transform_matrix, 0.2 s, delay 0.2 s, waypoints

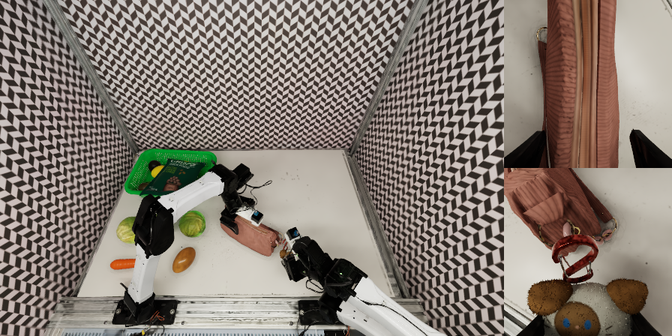R 142 -185 94, 46 33 -82, 43 -89 -12, 57. L 279 -16 100, -23 -29 -93, -82 58 3, 83. Camera -110 -61 890, 64 1 -77, 0 -100 -1
right matrix: 0.775 0.435 0.458 0.142 0.305 -0.893 0.331 -0.185 0.553 -0.117 -0.825 0.094; gripper: 0.057
left matrix: -0.527 -0.817 -0.232 0.279 -0.765 0.576 -0.289 -0.016 0.370 0.025 -0.929 0.100; gripper: 0.083

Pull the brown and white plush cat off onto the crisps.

right matrix: 0.774 0.435 0.461 0.142 0.304 -0.893 0.332 -0.185 0.556 -0.117 -0.823 0.093; gripper: 0.051
left matrix: -0.551 -0.821 -0.150 0.279 -0.744 0.565 -0.356 -0.016 0.377 -0.085 -0.922 0.140; gripper: 0.084
